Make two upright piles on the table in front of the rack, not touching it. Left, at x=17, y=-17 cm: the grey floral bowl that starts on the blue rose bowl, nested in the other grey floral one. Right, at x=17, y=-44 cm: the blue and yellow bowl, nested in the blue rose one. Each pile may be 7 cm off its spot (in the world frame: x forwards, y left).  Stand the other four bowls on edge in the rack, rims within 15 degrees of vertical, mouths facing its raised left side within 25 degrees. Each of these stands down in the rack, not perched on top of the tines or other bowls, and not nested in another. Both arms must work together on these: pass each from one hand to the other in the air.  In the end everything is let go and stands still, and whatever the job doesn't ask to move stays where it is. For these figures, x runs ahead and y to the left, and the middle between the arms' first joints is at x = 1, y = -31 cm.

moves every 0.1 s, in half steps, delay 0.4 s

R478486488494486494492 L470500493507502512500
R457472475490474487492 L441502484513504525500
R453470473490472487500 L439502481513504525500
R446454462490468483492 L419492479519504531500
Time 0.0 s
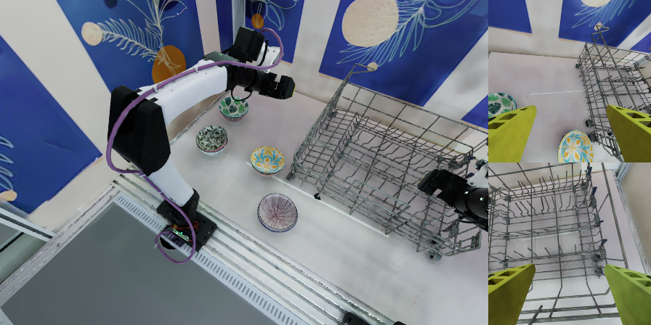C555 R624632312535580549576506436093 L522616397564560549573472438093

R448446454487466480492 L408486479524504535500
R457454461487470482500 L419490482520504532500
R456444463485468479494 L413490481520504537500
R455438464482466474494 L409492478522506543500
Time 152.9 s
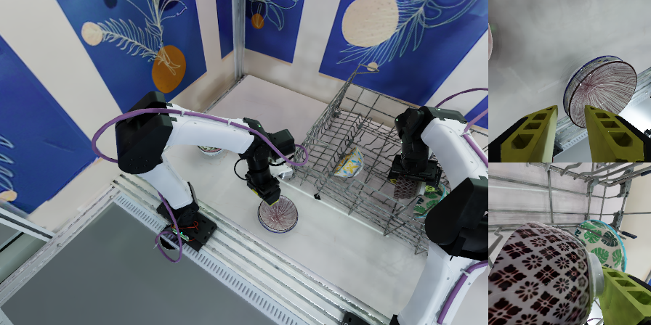C555 R623654331540590482574457448060 L514665324521595475558467425034

R494510506524496523490
R495500503519496516490
R494496499515496512490
R498498492512496512490
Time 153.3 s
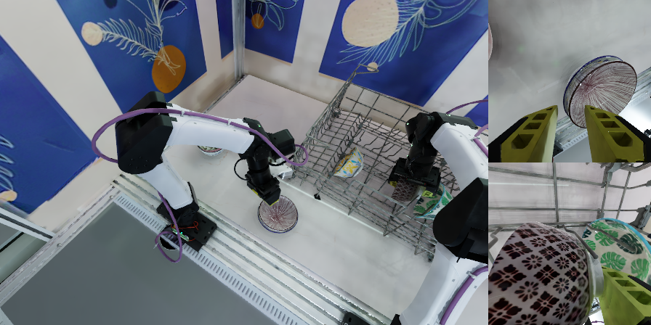C555 R624660331525596487577472443060 L514665324521595475558467425034

R498496492511498510490
R496496493507498507490
R496496493505498504490
R496496493
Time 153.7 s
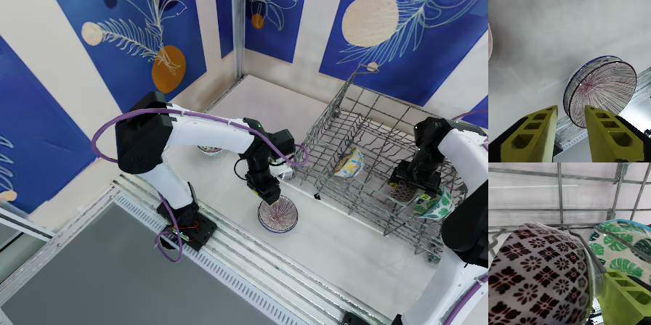C555 R624662331519598493579480442060 L514665324521595475558467425034

R496496493
R496496493
R496496493
R497496495
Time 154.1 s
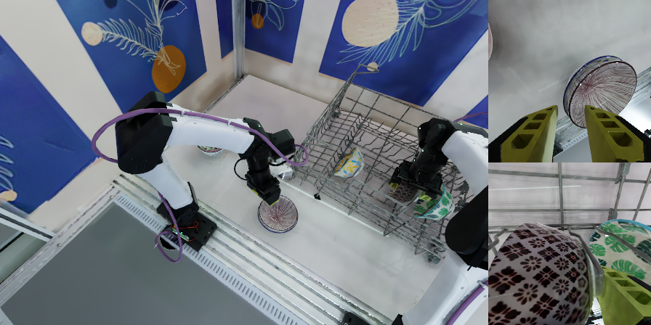C555 R624662331518598494579483441060 L514665324521595475558467425034

R497494495
R497494495
R497494495
R497494495
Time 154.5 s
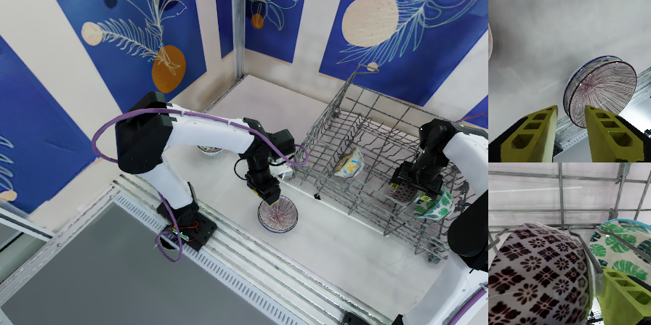C555 R624662331517599497579484441060 L514665324521595475558467425034

R498496497
R498496497
R498496497
R498496497
R499496498
R499496498
R499496498
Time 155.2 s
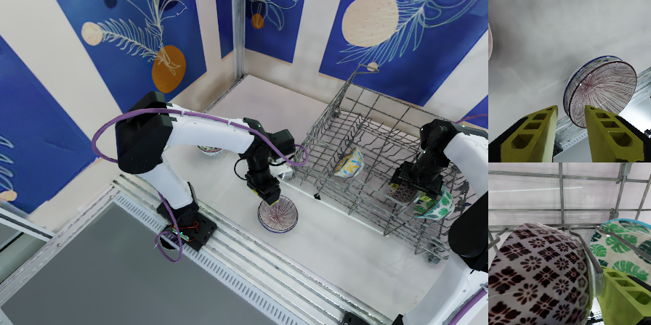C555 R624662331516599497579485441060 L514665324521595475558467425034

R499496498
R499496498
R499496498
R499496498498500501518 L500500500499500503476
R499496498498500501518 L501502502499500503476
R500496500500500500515 L503502501499500503488
hold
L499500498500500500490
L499500498500500500490
hold
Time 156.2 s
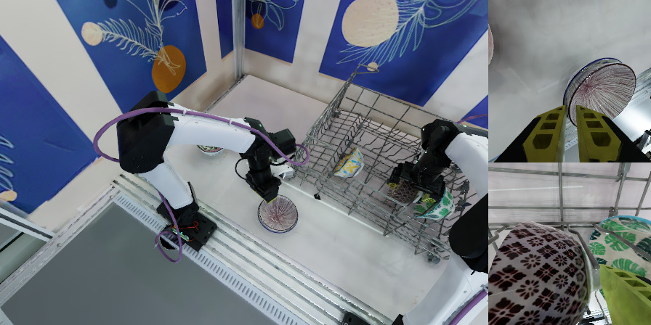C555 R624661330516599497580485442075 L514665324520595475558468425010

L500498496
hold
hold
hold
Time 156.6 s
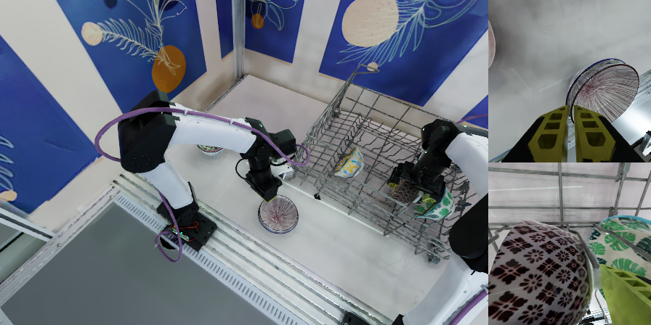C555 R624661330516599497580485442075 L514665325520595476558469425004

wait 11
R496484498498500501500
R492466495497500502500
R489452490
R487450482493500500500
R478446471492498498500 L498492497
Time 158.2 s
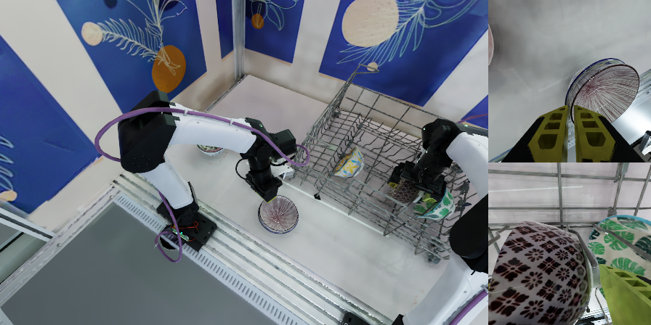C555 R624661330516599497579485441076 L514665324520595475558468425004

R473432472495498496500 L499482494499500503497
R478444476495498496500 L499482494
R473430479505498497505 L498474492498500504497
R466424483512498500505 L499466494
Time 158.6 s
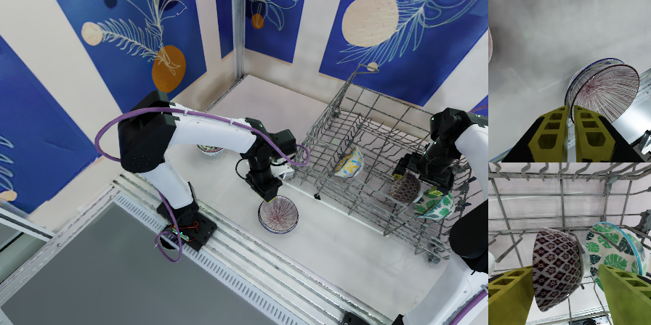C555 R624652332516599500578487439076 L514665324520595475558468425004

R466436483510496501500 L500466496499500503497
R449440477512494509500 L498462497
R434450468514492515500 L498460497499500503497
R419456456513492520500 L494456499
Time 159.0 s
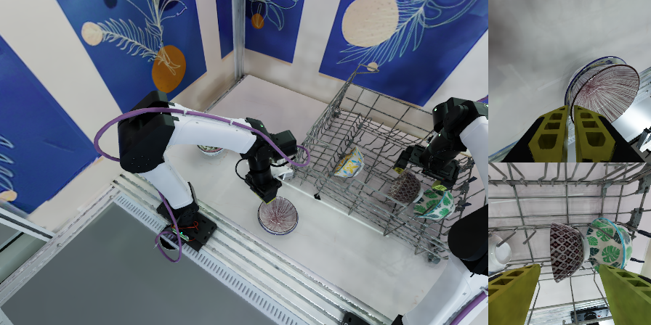C555 R620643333517598504578489438081 L513664323517595474559469426004

R435476460506492517500 L497464499
R435480463506494517506 L497460499501500502497
R433486459505494520506 L497456499499500503497
R420484450506492522500 L500446500
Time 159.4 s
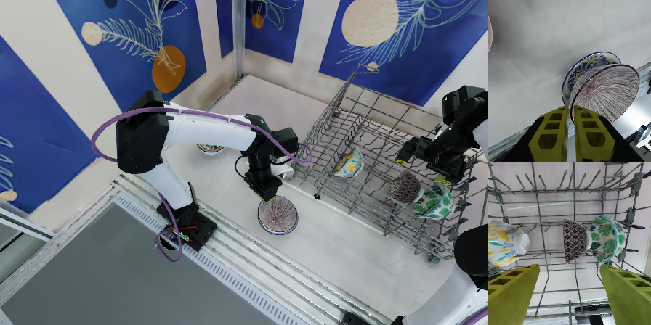C555 R613632331513598515579499439081 L513660322516595473559469426004

R414470452511492522500 L509438499497502495497
R414464452514492522500 L516430495495504489497
R417468452514492522500 L519426493493504485497
R419474451512494523500 L529422494495502477497
